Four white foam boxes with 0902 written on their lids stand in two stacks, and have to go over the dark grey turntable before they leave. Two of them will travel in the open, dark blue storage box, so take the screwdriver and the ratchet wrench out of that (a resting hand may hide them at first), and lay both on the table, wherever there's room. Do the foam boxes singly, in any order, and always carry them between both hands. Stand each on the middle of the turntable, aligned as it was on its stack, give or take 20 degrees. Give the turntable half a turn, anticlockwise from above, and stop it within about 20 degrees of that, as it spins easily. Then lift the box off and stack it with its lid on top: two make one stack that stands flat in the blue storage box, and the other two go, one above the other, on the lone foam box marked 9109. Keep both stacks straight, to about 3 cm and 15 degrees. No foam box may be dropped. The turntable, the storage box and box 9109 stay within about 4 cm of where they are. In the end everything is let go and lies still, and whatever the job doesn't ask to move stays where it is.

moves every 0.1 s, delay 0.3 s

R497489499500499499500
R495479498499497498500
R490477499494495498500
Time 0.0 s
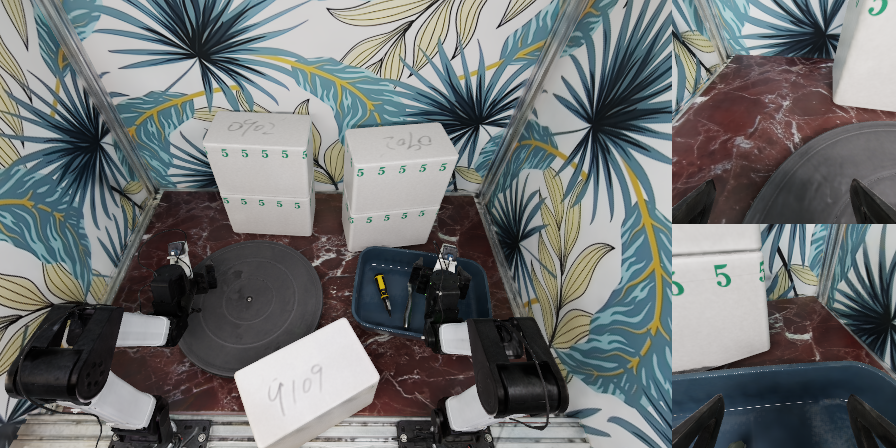C551 R572694376527532591596497472094 L406699377481538590598504519094

R486479501489492499500
R481488501483491500492
R478499496478489500492
R477505492475489500489
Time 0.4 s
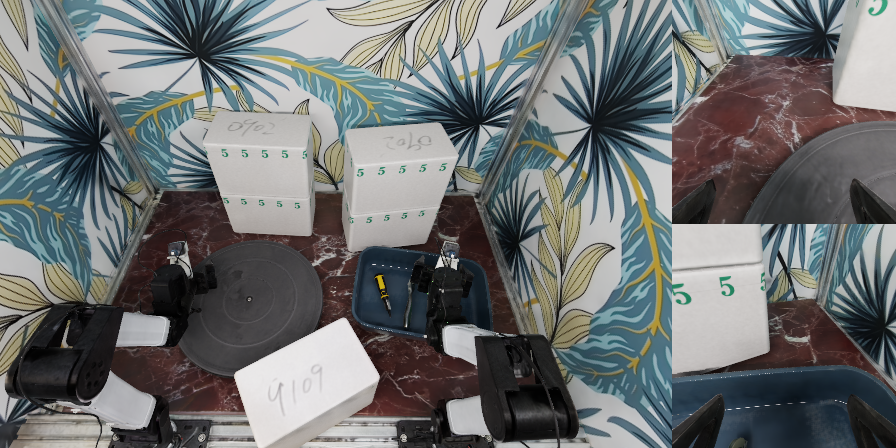C551 R572689375527533591596496473094 L406699377481538590598504519094

R477506489473489500493
R475506487473489501489
R474506484473489502492
R471513482473489502489
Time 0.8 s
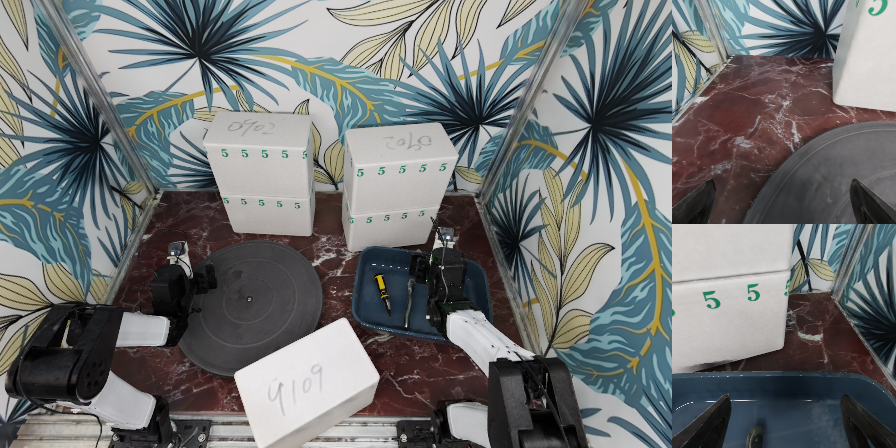C551 R566685377518547586598493483082 L406699377481538590598504519094

R470521481473490502493
R468531479472490502493
R468534478472490502500
R468532478472491502500
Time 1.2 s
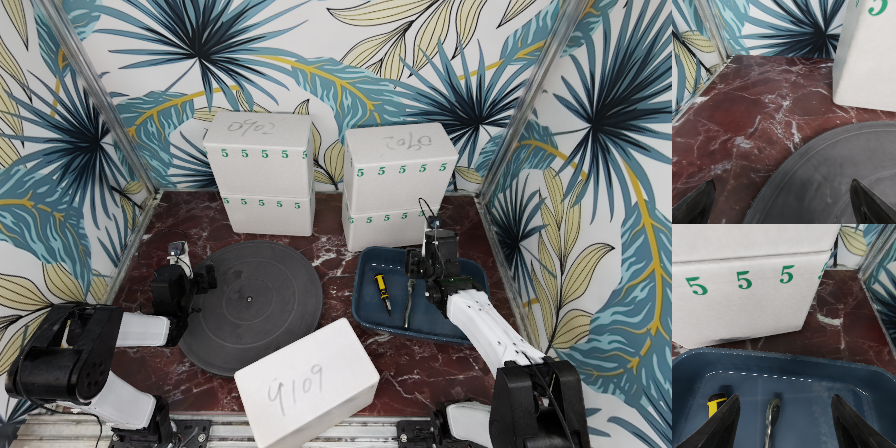C551 R558684375509565575600492495068 L406699377481538590598504519094

R470527479475492503500
R477519483481495502500
R481516484484496502500
R483513488486496501500
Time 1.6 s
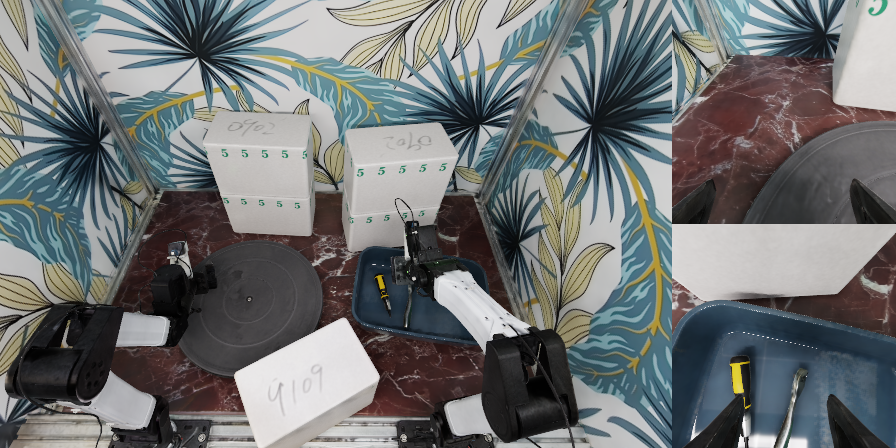C551 R549694371501583555599493508063 L406699377481538590598504519094

R484512491488496501500
R485510492489497501500
R489506492492498501500
R490504494493499501500
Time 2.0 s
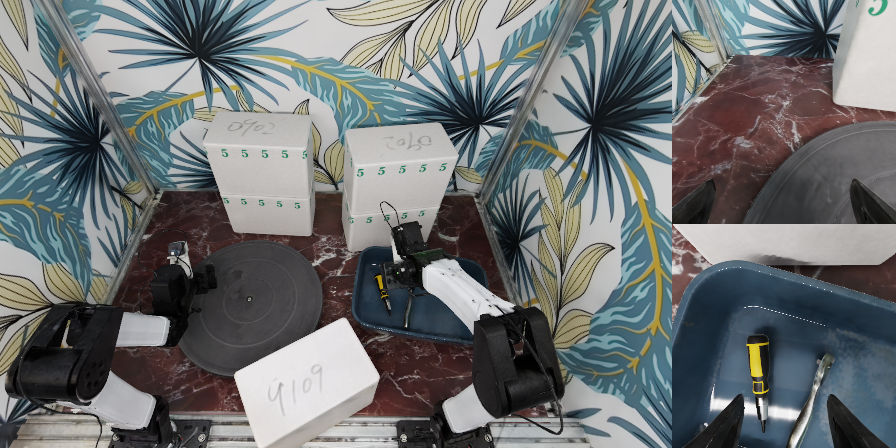C551 R543700367498591542599496514063 L406699377481538590598504518094

R491503495494499501500
R490504496494498501500
R490505495494498500500
R490506495493498500500
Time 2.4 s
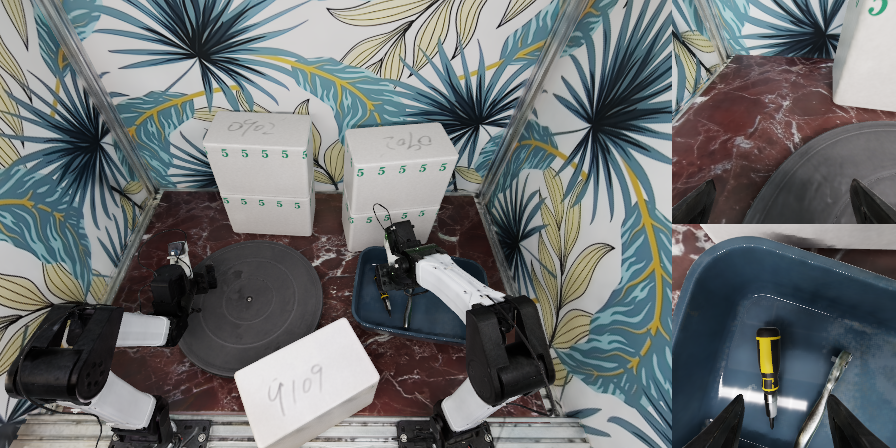C551 R540702366497594535599497517063 L406699377481538590598504518094

R492504495494498500500
R494501496496499500500
R496499496497500500500
R496498496
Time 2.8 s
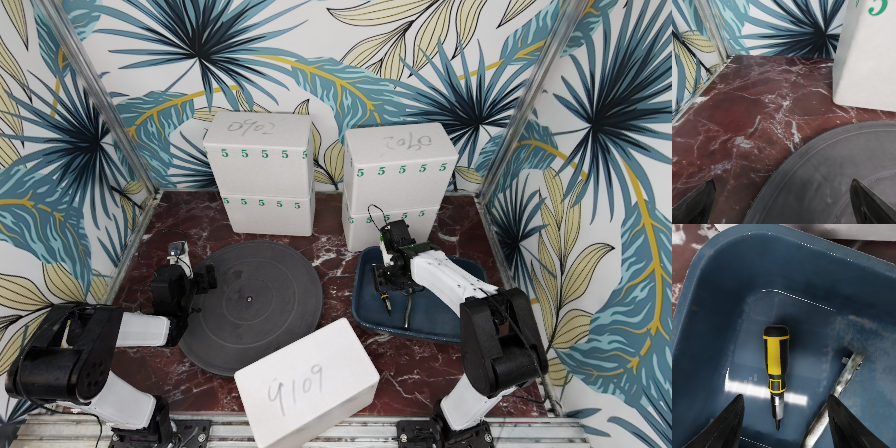C551 R538704366496595531598498519063 L406699377481538590598504518094

R497498497
R497498497
R498499498
R499500498
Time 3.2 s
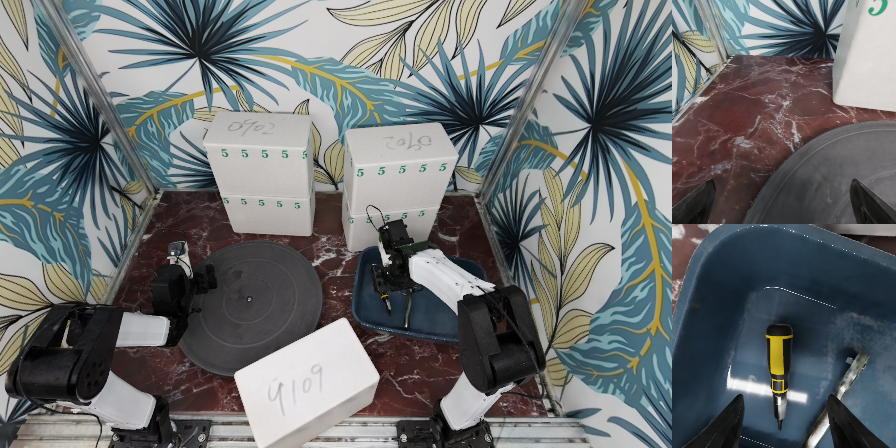C551 R538705365496595530598498520063 L406699377481538590598504518094

R500501498
hold
hold
hold
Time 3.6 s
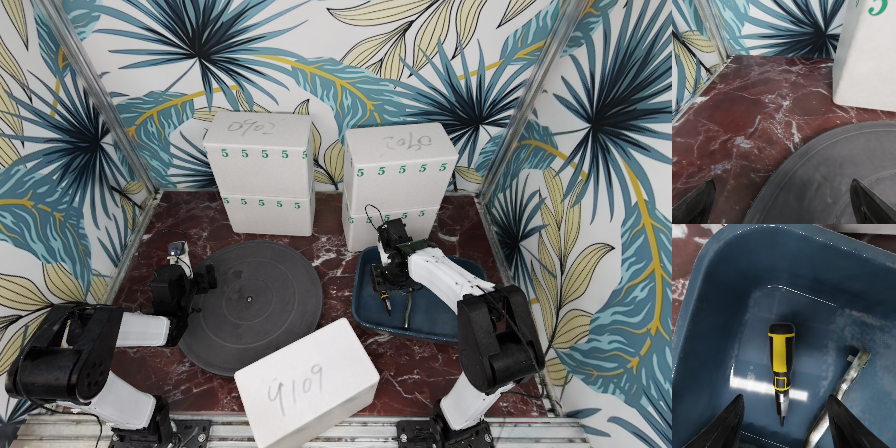C551 R537704365496596528598498519063 L406699377481538590598504518094

hold
R509502501
R520505501501501500500
R510515503502500501500
R499523504503499501500
R487525504504498501500
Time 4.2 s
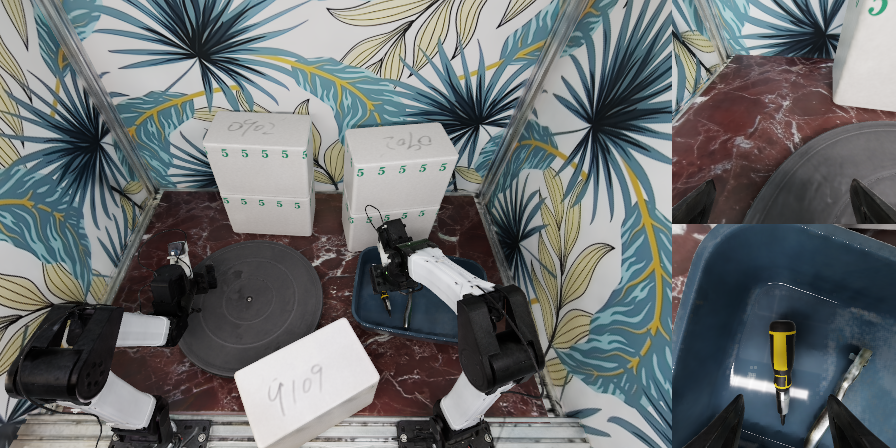C551 R537704365496596528598499519063 L406699377481538590598504518094

R487526504503497500500
R493523504
R499520504501501500500
R501517503
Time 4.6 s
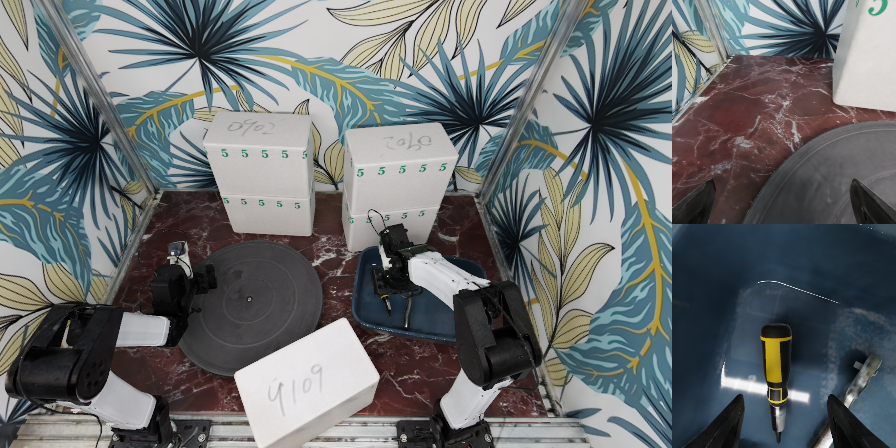C551 R537710365495596529598499519063 L406699377481538590598504518094

R501515501
R502513499
R502513498
R503514497499500499500
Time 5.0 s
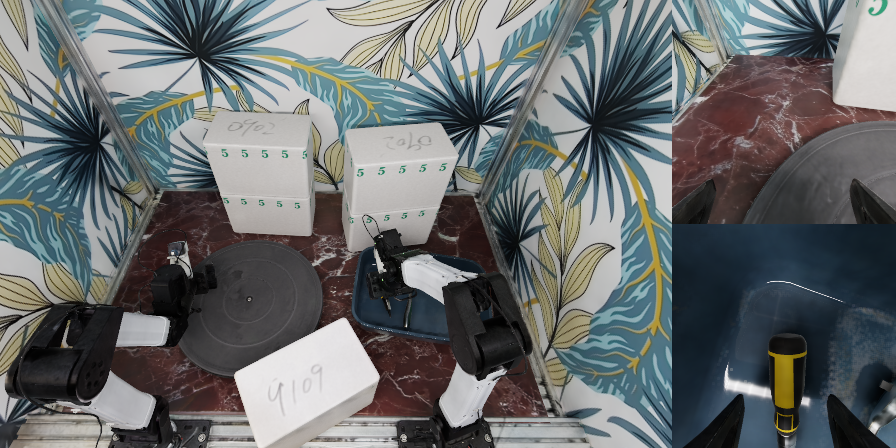C551 R536715367494596529598500520063 L406699377481538590598504518094

R503515497
R503513496
R503509496500500499460
R503508496499500499460
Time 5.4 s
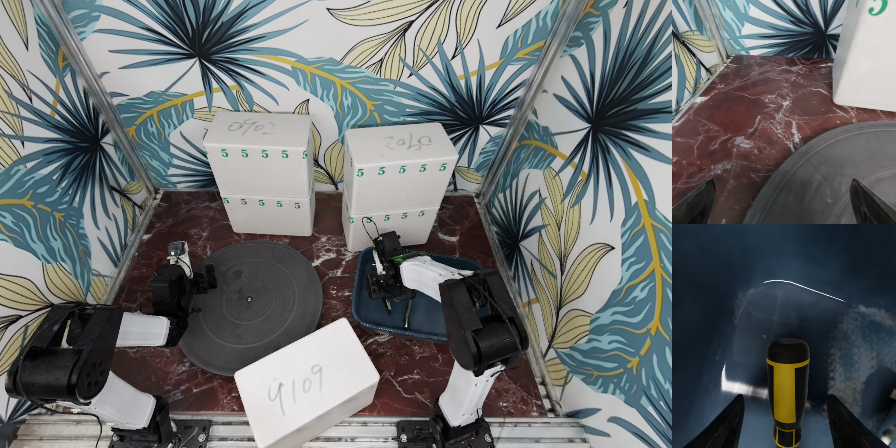C551 R536718367494596529598500520063 L406699377481538590598504518094

R503509494499500499460
R504509494498500499475
R504509494498500499476
R504508493498500499476
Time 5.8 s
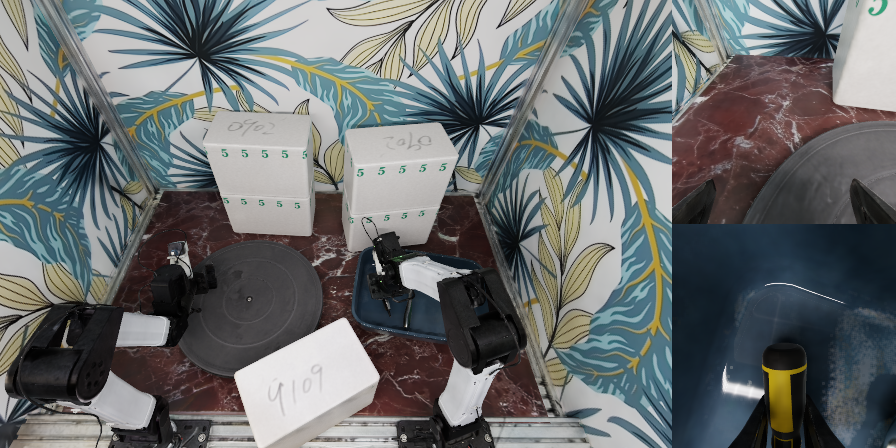C551 R535719368494595530598500520025 L406699377481538590598504518094

R504508493498500498476
R504508493
R504508493
R504508493
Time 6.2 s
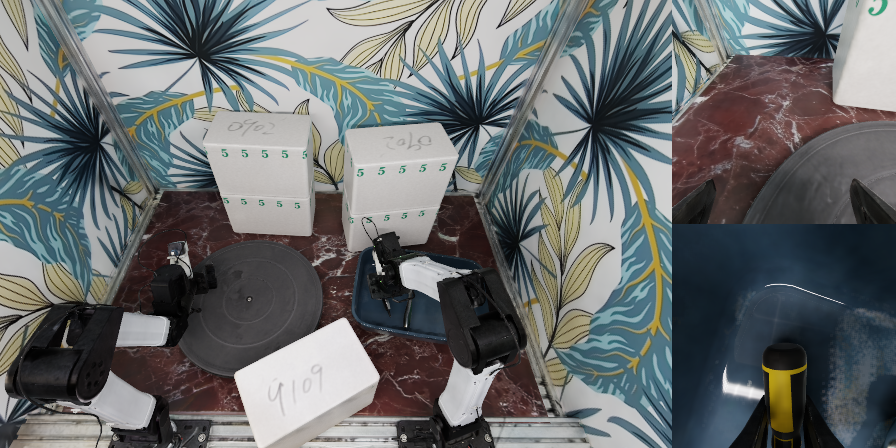C551 R535719368494595530598500520025 L406699377481538590598504518094

R504508493
R504508493
R504508493
R504508493
R504508493
R504508493
R504508493
R504508493
R504508493
R504509493
R504495493499500499490
R504482493
R516467491500501499490
R527451491501502500490
R536447499503503500490
R541451506504504500490
R541460507502503500490
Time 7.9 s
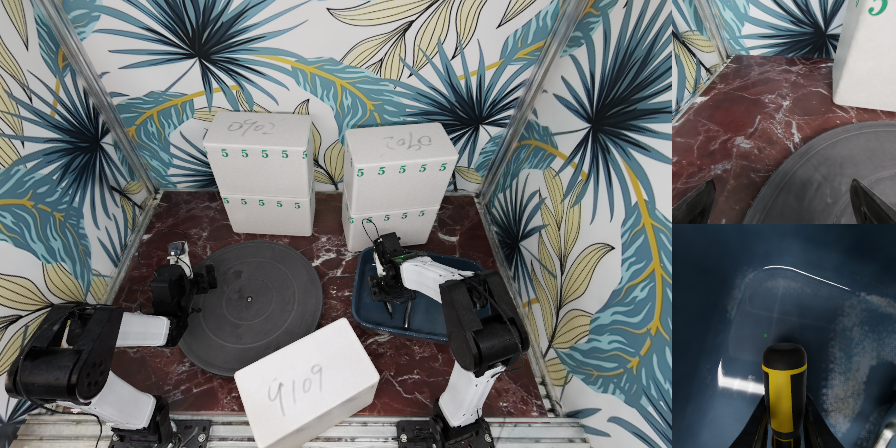C551 R537717365495596527598500519025 L406699377481538590598504518094

R526472502
R526473505502499500490
R529471510503500501490
R535467516505501501490
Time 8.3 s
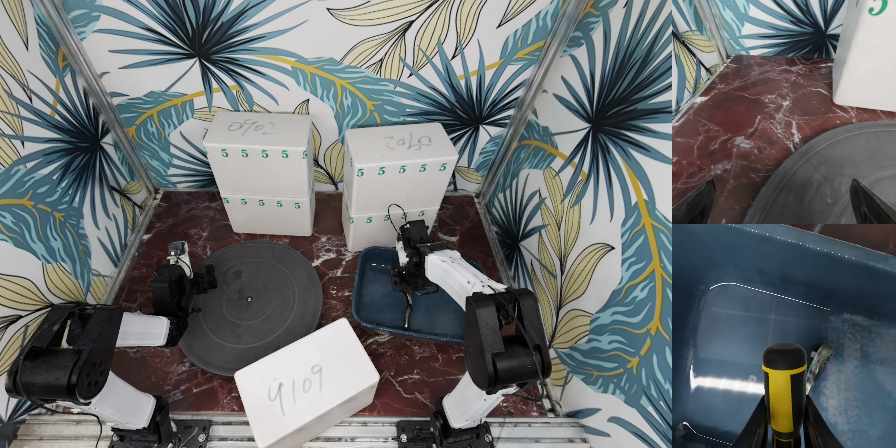C551 R550706366497596528599500511025 L406699377481538590598504518094

R529471515505501500490
R528476514504500500490
R529480513502499500490
R536480517502500500490
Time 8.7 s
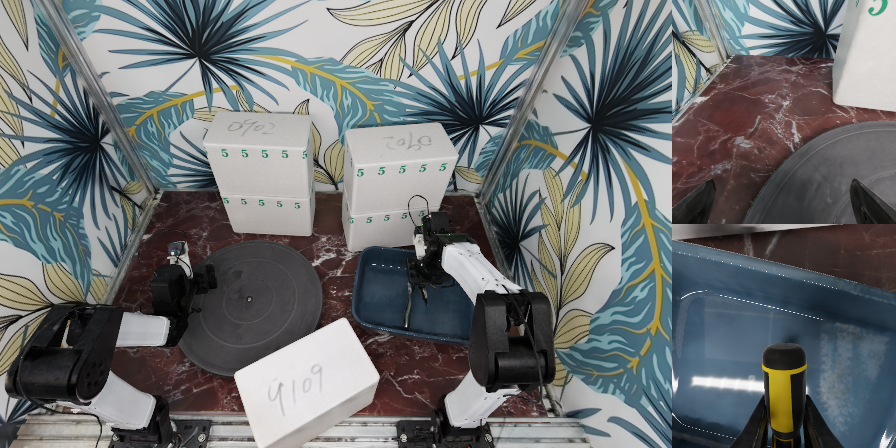C551 R560701368498596528600500507025 L406699377481538590598504518094

R529483514
R528485514502500500490
R529485516502500501490
R535484521503501501490
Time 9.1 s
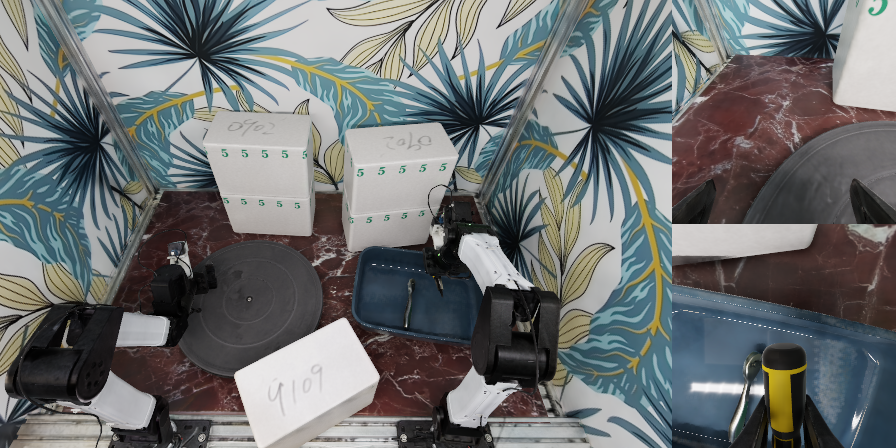C551 R570697372499596529600500504025 L406699377481538590598504518094

R529485516503500500490
R528487517503500499490
R528488520
R533488527503500500490
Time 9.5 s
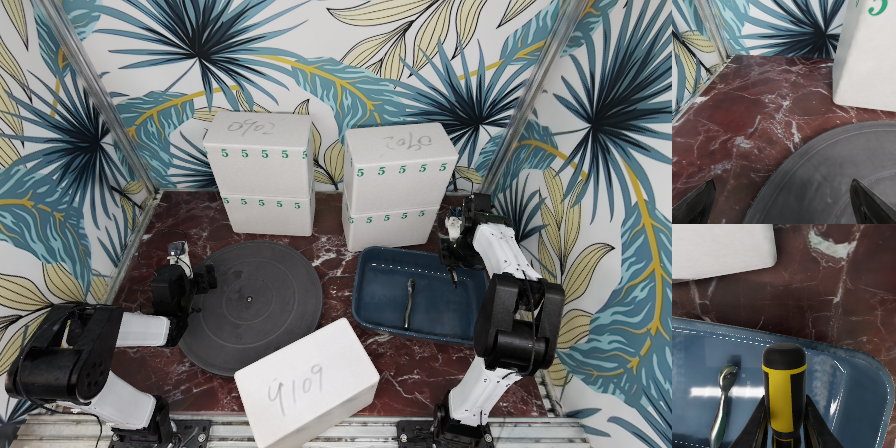C551 R580695377500596529600500500025 L406699377481538590598504518094

R527489520
R527492519502500500490
R526494521502500500490
R532495529
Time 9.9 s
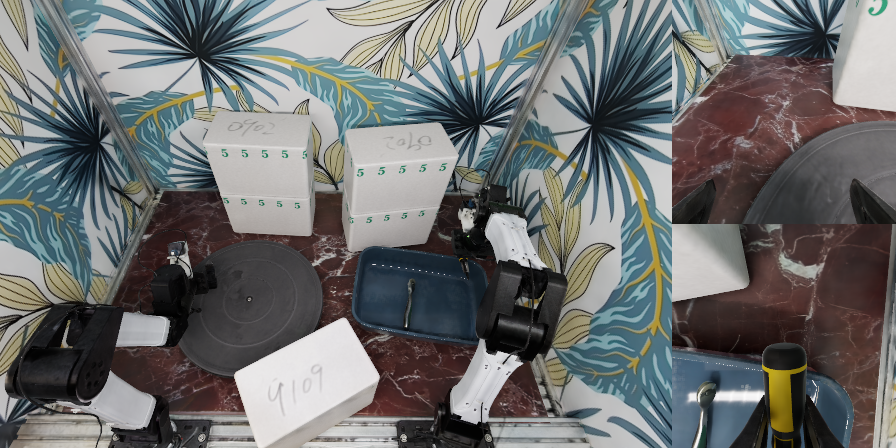C551 R589694384501595530600500498024 L406699377481538590598504518094

R524495521503500499490
R526498519
R526500521502501499490
R532503530
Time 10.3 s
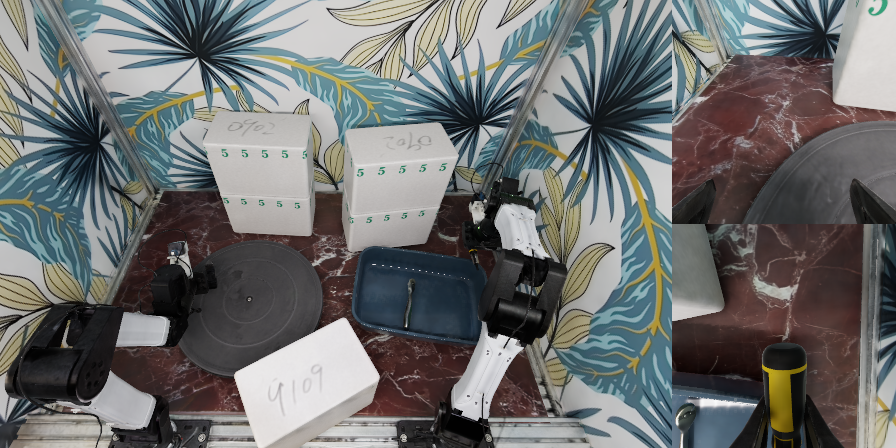C551 R597695391502595530600500496024 L406699377481538590598504518094

R525502522
R523508517501501500490
R521512517501502500490
R524517524502503500490
